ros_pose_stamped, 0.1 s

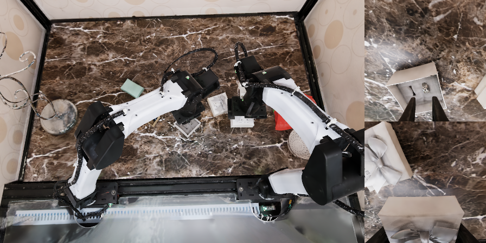R 245 -232 92, -1 0 -100, -3 -100 0, 76. L 254 -44 61, 0 -1 -100, 48 -88 1, 21. Camera 4 -27 811, 30 0 -95, -3 -100 -1
right_pose: {position: {x: 0.2455, y: -0.2325, z: 0.0922}, orientation: {x: 1.000, y: -0.014, z: -0.005, w: 0.001}}
right_gripper: {position: 0.0759}
left_pose: {position: {x: 0.2542, y: -0.0438, z: 0.0612}, orientation: {x: 0.969, y: 0.247, z: -0.001, w: 0.007}}
left_gripper: {position: 0.0212}

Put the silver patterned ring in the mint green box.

right_pose: {position: {x: 0.2456, y: -0.2324, z: 0.0920}, orientation: {x: 1.000, y: -0.015, z: -0.005, w: 0.001}}
right_gripper: {position: 0.0731}
left_pose: {position: {x: 0.2469, y: -0.0504, z: 0.0615}, orientation: {x: 0.925, y: 0.379, z: -0.005, w: -0.001}}
left_gripper: {position: 0.0216}
